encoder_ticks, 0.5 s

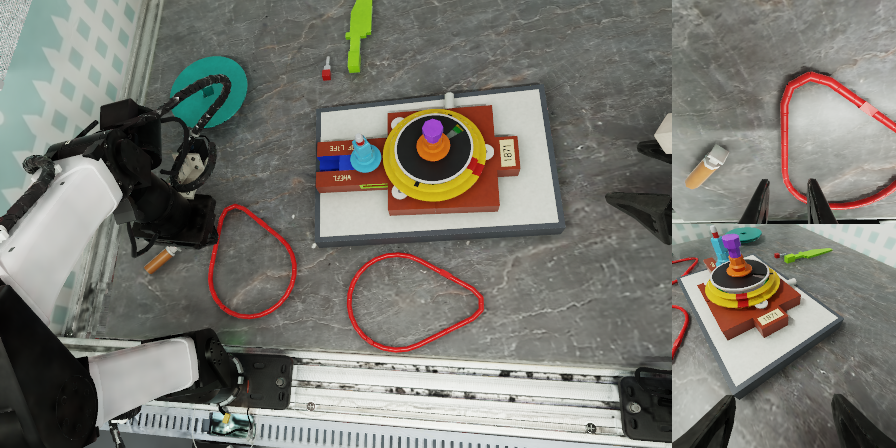R joints -12 68 25 -14 -56 -50, 259 -215 111, 47 75 -47, 84 -54 -1, 71. L joints 12 77 44 -57 0 18, 194 348 59, -2 0 -100, -8 -100 0, 23. Camera -1 3 712, 31 21 -93, 7 -98 -20
1917,2823,2335,1893,1411,1474,71,2179,2930,2554,1397,2050,2247,23

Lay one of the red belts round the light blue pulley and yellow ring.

1917,2823,2335,1893,1411,1474,72,2185,2975,2499,1506,2054,2247,22
